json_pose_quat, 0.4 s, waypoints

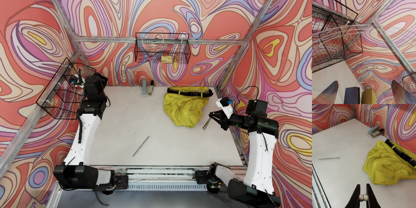R 240 -261 336, 61 61 -51, 70 -71 -1, 10. L 442 355 409, 89 41 -20, 42 -59 69, 85. Camera -97 57 899, 60 -5 -80, -6 -100 1
{"right": {"position": [0.240, -0.261, 0.336], "rotation": [0.192, -0.805, -0.325, -0.457], "gripper": 0.010}, "left": {"position": [0.442, 0.355, 0.409], "rotation": [0.113, 0.635, 0.441, 0.624], "gripper": 0.085}}

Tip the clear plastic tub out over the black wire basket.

{"right": {"position": [0.239, -0.261, 0.335], "rotation": [0.193, -0.805, -0.326, -0.456], "gripper": 0.000}, "left": {"position": [0.420, 0.389, 0.417], "rotation": [0.074, 0.575, 0.538, 0.611], "gripper": 0.068}}
